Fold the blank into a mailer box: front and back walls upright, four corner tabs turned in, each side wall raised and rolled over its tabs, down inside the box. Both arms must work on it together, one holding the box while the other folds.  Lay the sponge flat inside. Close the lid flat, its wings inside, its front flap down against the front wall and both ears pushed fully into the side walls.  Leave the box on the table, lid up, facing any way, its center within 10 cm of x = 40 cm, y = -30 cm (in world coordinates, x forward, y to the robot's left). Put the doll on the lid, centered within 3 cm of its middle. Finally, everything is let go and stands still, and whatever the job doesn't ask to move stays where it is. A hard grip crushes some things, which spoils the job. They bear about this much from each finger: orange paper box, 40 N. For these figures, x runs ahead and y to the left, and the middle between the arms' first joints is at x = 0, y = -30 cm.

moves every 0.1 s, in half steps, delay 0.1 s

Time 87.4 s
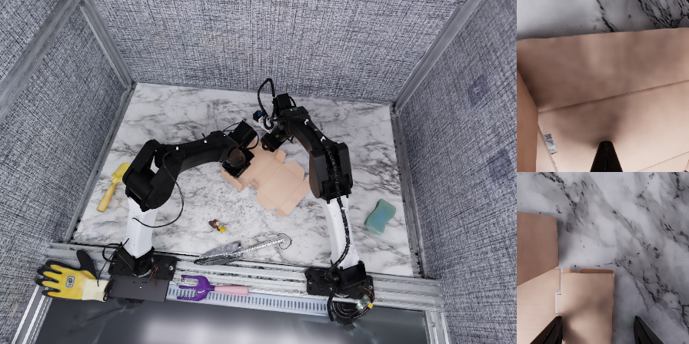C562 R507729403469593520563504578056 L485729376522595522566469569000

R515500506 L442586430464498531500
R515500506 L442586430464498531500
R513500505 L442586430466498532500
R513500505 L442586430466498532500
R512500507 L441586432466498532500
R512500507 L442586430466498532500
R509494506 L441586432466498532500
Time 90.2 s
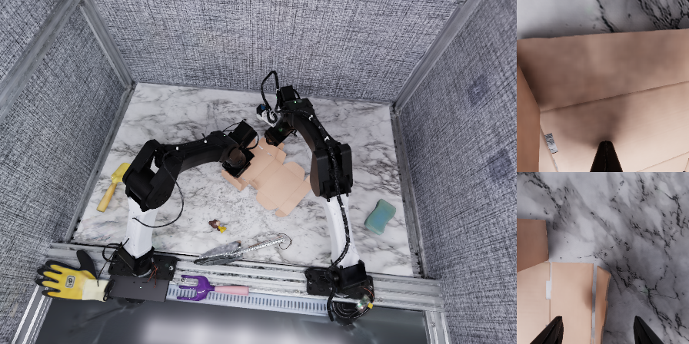C562 R511723406471594520563503577056 L485729376522595522566469569000

R503494503 L439586431466498532500
R503494503 L441586432466498532500
R501494503 L441586432466498532500
R501494503 L441586432466498532500
R501494503 L441586432466498532500
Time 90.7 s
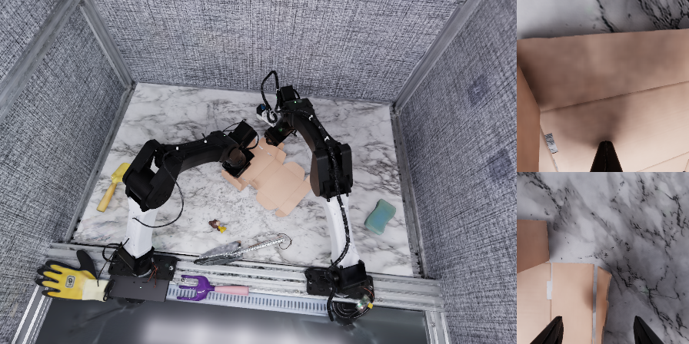C562 R511723406471594520564503577056 L485729376522595522566469569000

R501494503 L439586431466498532500
R501494503 L439586431466498532500
R502496501 L439586431466498532500
L441586432466498532500
L439586431466498532500
L441586432466498532500
R501486498502500501500 L450572442471498525500
R501474498505500504500 L460558454477498521500
R501462496506502507500 L469544464483500517500
R501450498508502507500 L479530477487500510500
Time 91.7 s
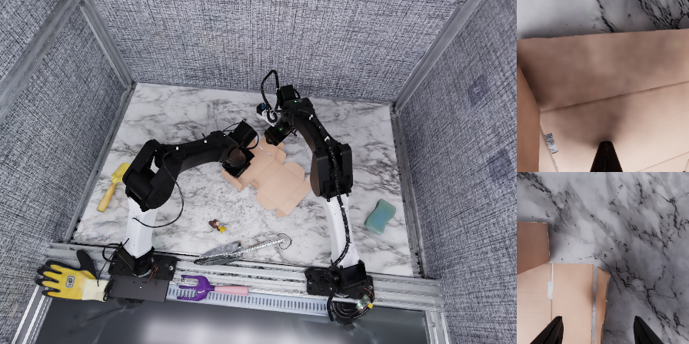C562 R511722406471593521564503577056 L485729376522595522566469569000

R499444502509502510495 L488516487493500506500
R497446503509500510495 L499502497499500502500
R499464502506500511494 L500496500
R500478500505500509494 L500490500
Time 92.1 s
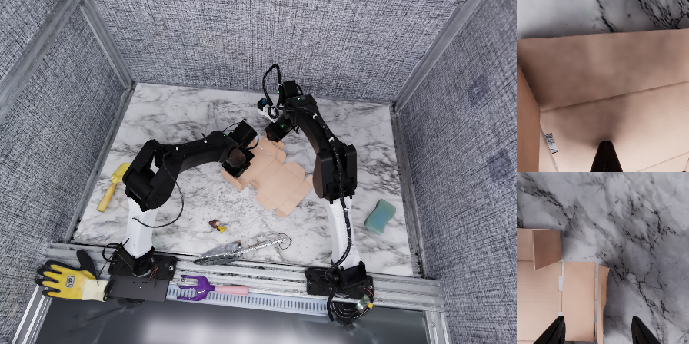C562 R511715406469592524564501577052 L485729376522595522566469569000

R501490498503500508494 L506488507500498500500
R498492499503500508494 L512486513503494497500
R497490503505500509494 L519488523507492494500
R498486506507500509494 L522494526509488493500
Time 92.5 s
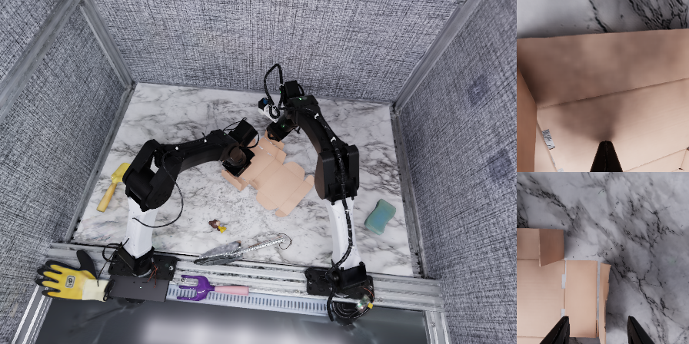C562 R511714405468591525564502577045 L485727377522595522566469569000

R474484505506500507495 L519500523507490494500
R451484504505500504500 L516506519506492496500
R429486505 L512512513504494500500
R415490503503500499500 L509518510
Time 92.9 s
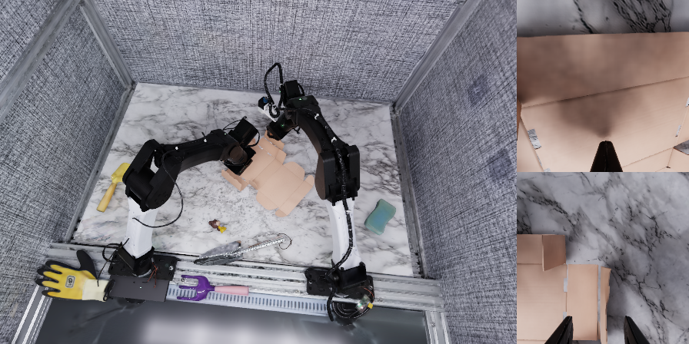C562 R509712406466590527565502576041 L487726379524594525562465570000

R413514496496500494500 L508522507
R425544490489502489500 L507528505
R459560488485504490500 L506528502
R490558487485504490500 L504528501
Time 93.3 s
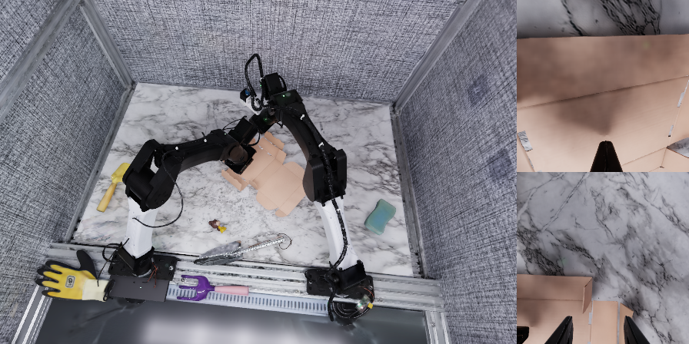C562 R493705407463587532563499578041 L487726380525593527561463570000

R506548490487504490500 L494544489492498510500
R510538497492504493500 L484558476486498514500
R508538501494504493500 L476572467482498519500
R506540500494502493500 L469578460479498522500
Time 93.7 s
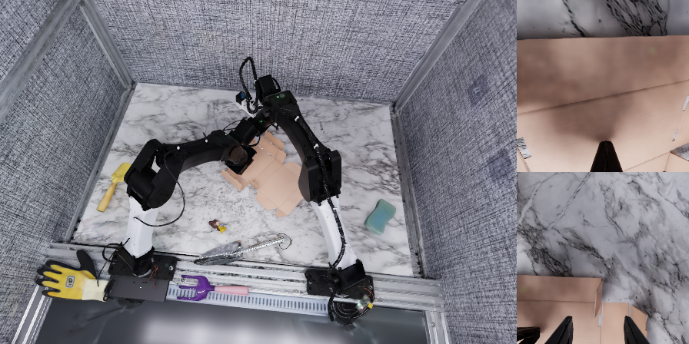C562 R491707406465589529563500577041 L487727380525593526562464570000

R504540500493502495500 L472568463482498519500
R504532500495502496500 L464580454477498521500
R503514499 L460588448473498524500
L455596444472498528500
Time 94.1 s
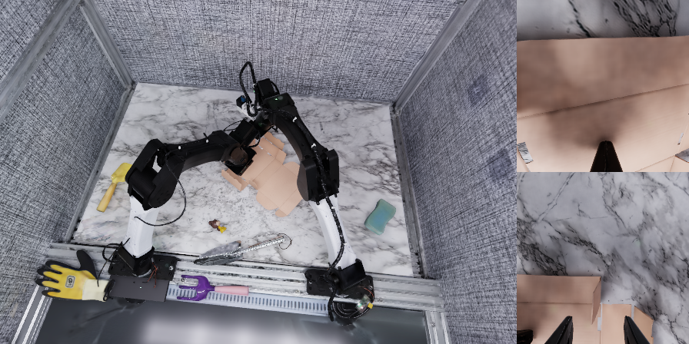C562 R492712406468591526564501577041 L487729379524594525562465570000

R500494500 L455596444472498528500
R497492501 L451602438469498529500
R497490503 L448606435467498530500
R497490503 L446610434466498532500
R497490501 L444616429463498533500
R497490501 L444614431463498533500
R497490501 L444614429465498534500
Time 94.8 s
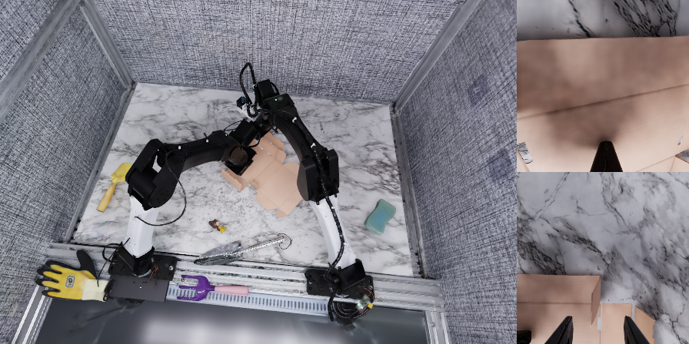C562 R493713405468591526565501576041 L487729379524594525562465570000

R498492499 L444614429465498534500
R498490499 L444614431466498532500
R500490500 L444614431466498532500
R500490500 L444614431466498532500
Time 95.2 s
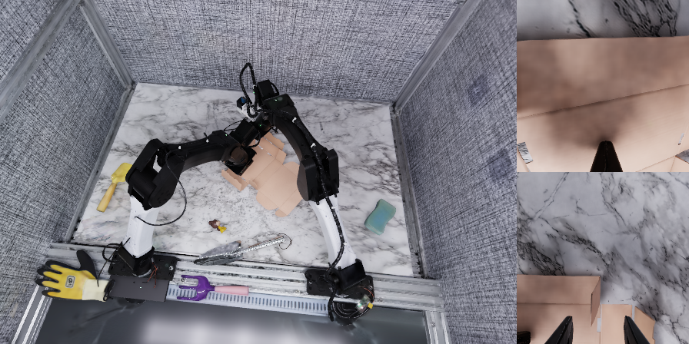C562 R492713406468591526565501576041 L487729379524594525562465570000

R500490500 L444614431466498532500
R498490499 L444614431465498534500
R500490500 L444614429466498532500
R500492500 L444614431466498532500
R500496500 L444614431466498532500
L444614431466498532500
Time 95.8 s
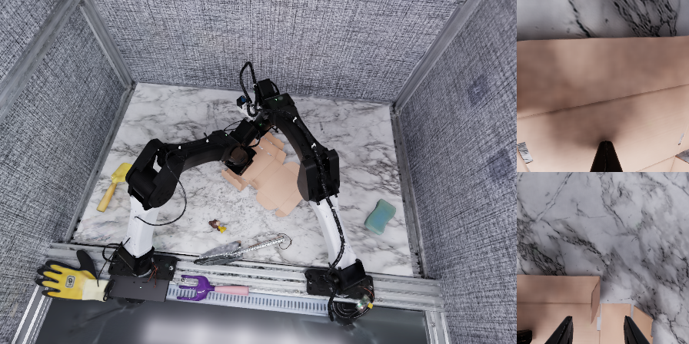C562 R492712406468591527565500576041 L487729379524594525562465570000

L444614429465498534500
R500500500 L500500500500500500500
hold
L499502497
L498504495
R496510500 L488518487493500506500
R488520502 L483532478490500509500
R486530503 L476544469486500514500
R486540508 L470556462483500517500
R486548508498502499495 L464566456477500519500
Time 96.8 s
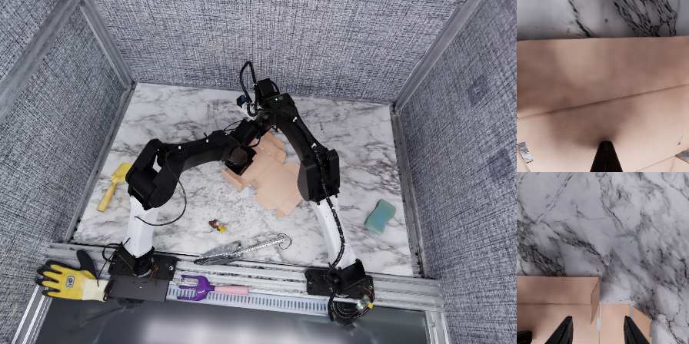C562 R492712406468590528565500576040 L487729379524594525562465570000

R488554504496502499495 L460574450477500521500
R490560503 L455580446473500524500
R493564502493500497500 L452586442473500526500
R494566500493500497500 L451590440470500527500
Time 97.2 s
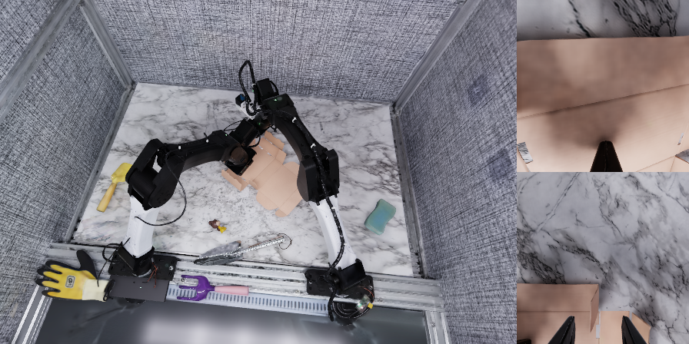C562 R491712407466589530565499576037 L487729379524594525562465570000

R494568500493500497500 L448594436470500527500
R494564500493500497500 L445598433467500528500
R494564500493500497500 L442602430467500530500
R494562498493500497500 L442604428466500532500
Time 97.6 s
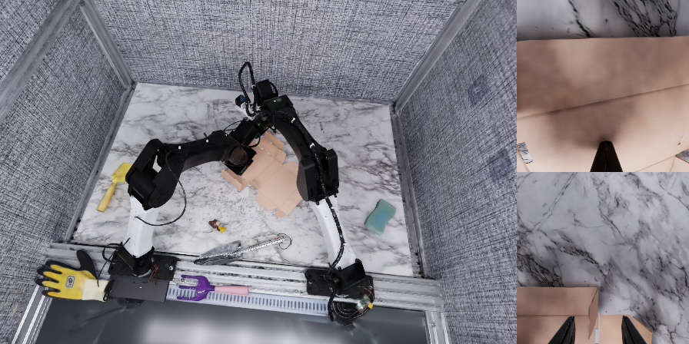C562 R491713408466589530566499576037 L487729379524594525562465570000

R494560498493500497500 L442604428466500532500
R495556496493500495500 L442604428467500530500
R495556496493500495500 L442604430466500532500
R496556494493500495500 L442604430466500532500
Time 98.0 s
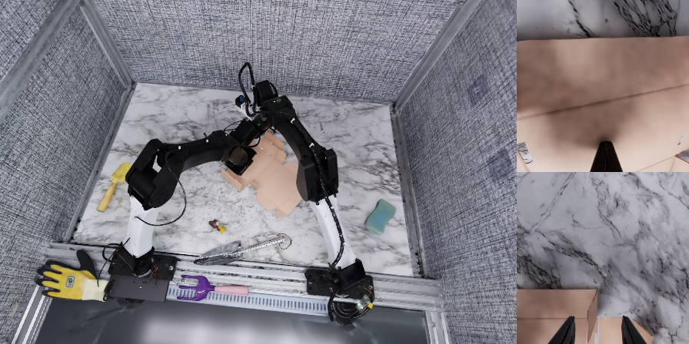C562 R490714408466589530566499575037 L487729379524594525562465570000

R497556497493500497495 L442604428466500532500
R501552496491500496495 L442604428466500532500
R503534499494500498495 L442604430466500532500
R502510501498500499495 L442604430466500532500
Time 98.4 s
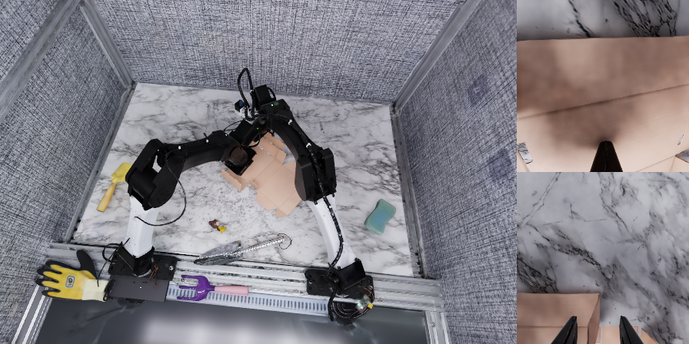C562 R490721407468591527565501576033 L487729379524594525562465570000

R500486504502500501495 L442604430466500532500
R500482504504500501495 L442604428466500532500
R500482504504500501495 L442604428466500532500
R500486504502500501495 L442604430466500532500
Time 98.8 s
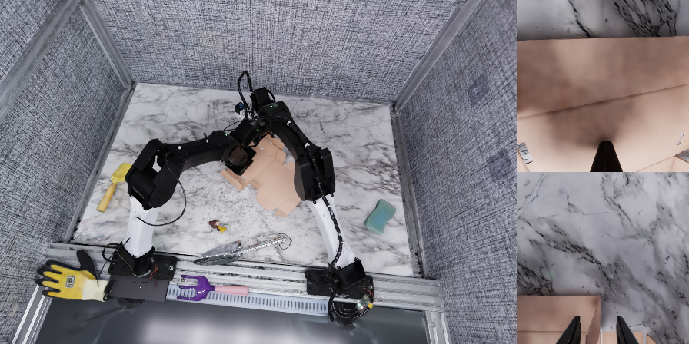C562 R490723407468591526566501576028 L487729379524594525562465570000

R501486503502500501495 L442604430466500532500
R501486503502500501495 L442604428466500532500
R503496499500500500495 L442604428466500532500
R503496499500500500495 L442604428466500532500
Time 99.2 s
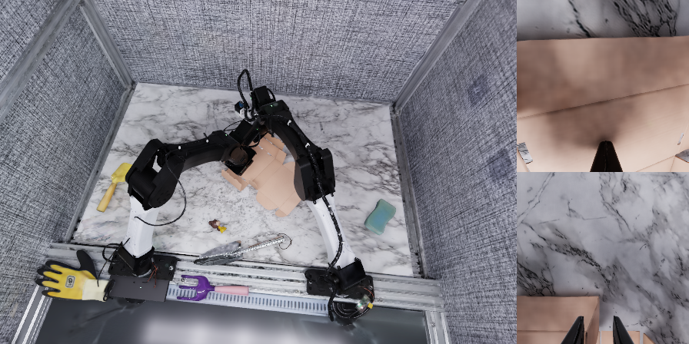C562 R490722408468591527566501576023 L487729379524594525562465570000

R503496499500500500495 L442604430466500532500
R503496499500500500495 L442604428466500532500
R501496498500500500495 L442604428466500532500
R501496498500500500495 L442604428466500532500
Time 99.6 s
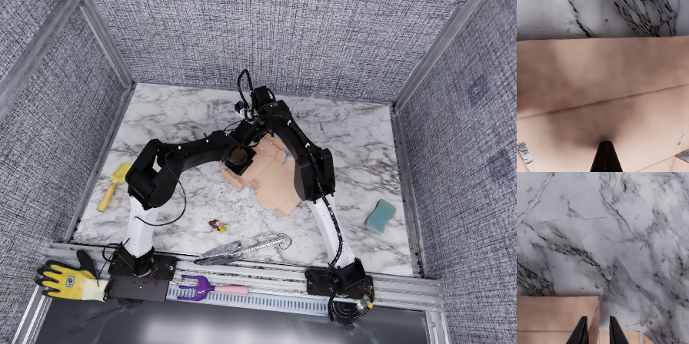C562 R490722408468591527566501576017 L487729379524594525562465570000

R501496498500500500495 L442604428466500532500
R501496498500500500495 L442604428466500532500
R501496498500500500495 L442604430466500532500
R501496498500500500495 L442604430466500532500
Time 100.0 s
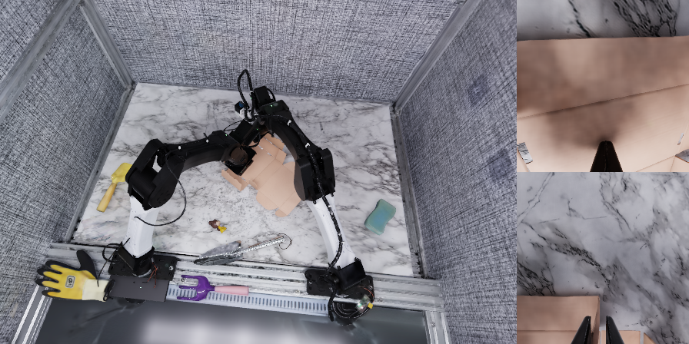C562 R490722408468591527566501576011 L487729379524594525562465570000

R500496500 L442604428466500532500
R500494500 L442604428466500532500
R499494502 L442604430466500532500
R499494502 L442604428466500532500
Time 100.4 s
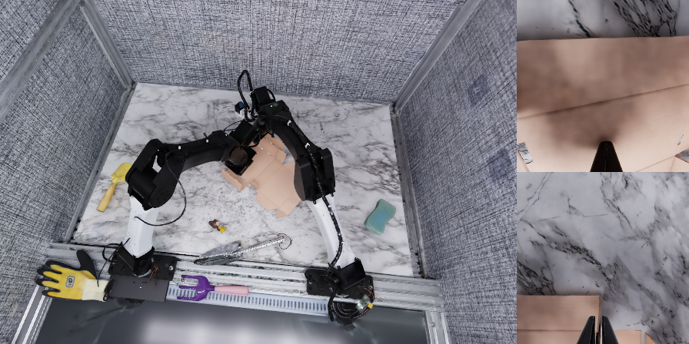C562 R490722407468591526566501576006 L487729379524594525562465570000

R499494502 L442604428466500532500
R499494502502500501495 L442604430466500532500
R499494502502500501495 L442604430466500532500
R499494502 L442604428466500532500
R499494502 L442604428466500532500
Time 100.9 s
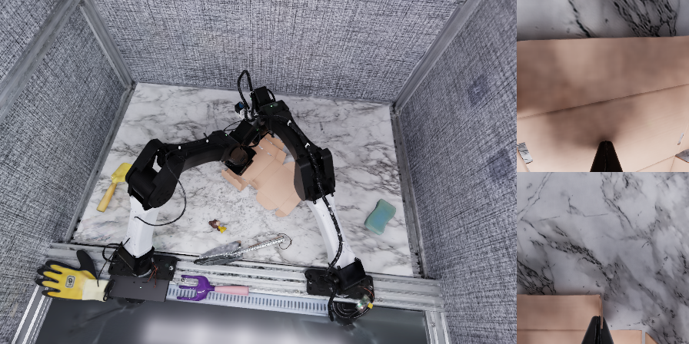C562 R490722407468591526566501576001 L487729379524594525562465570000

R499494502 L442604428466500532500
R499494502502500501508 L442604430466500532500
R499494502 L442604430466500532500
R499494502 L442604430466500532500
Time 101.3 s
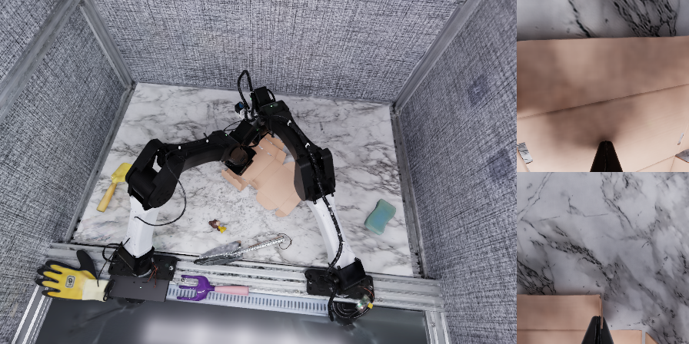C562 R490722407468591526566501576001 L487729379524594525562465570000

R499494502 L442604428466500532500
R499494502 L442604430466500532500
R499494502 L442604428466500532500
R499494502 L442604430466500532500
R499496502 L442604428466500532500
R499494502 L442604428466500532500
R499494502 L442604428466500532500
R499496502 L442604430466500532500
R499494502 L442604428466500532500
R499496502 L442604428466500532500
R499496502 L442604428466500532500
R499496502 L442604430466500532500
R499496502 L442604428466500532500
R499496502 L442604428466500532500
R499496502 L442604430466500532500
R499496502 L442604430466500532500
R499496502 L442604428466500532500
R497496501 L442604428466500532500
R497496501 L442604428466500532500
R499496502 L442604430466500532500
R499496502 L442604430466500532500
R499496502 L442604428466500532500
R506494496 L442604428466500532500
R514492491 L442604430466500532500
R522494483 L442604428466500532500
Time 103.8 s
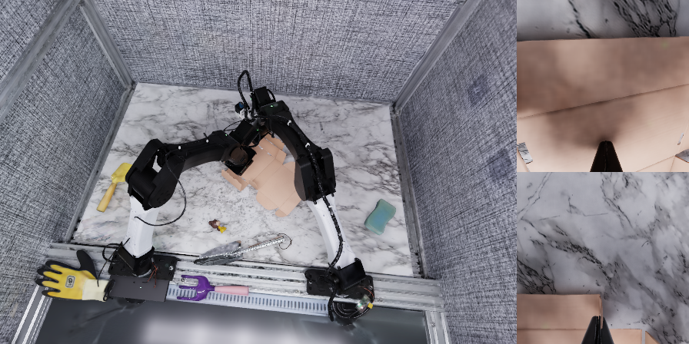C562 R490722407468591527566501575001 L487729379524594525562465570000

R525496480501500503500 L442604430466500532500
R527500481 L442604430466500532500
R526506478499500504500 L440606429466500532500
R525516475496498505500 L437608430465498534500
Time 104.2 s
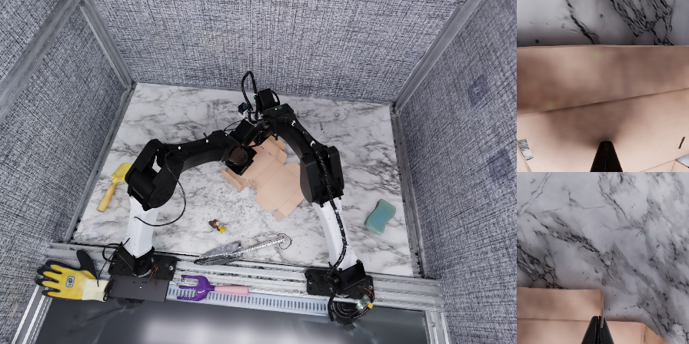C562 R493720405467589531566499575001 L488728379525593525562464570000

R526522472496498505500 L435610429465498534500
R526528467494496504500 L435610429465498534500
R527534465493496502500 L433610431465498534500
R527538465491496501500 L433610431466498536500
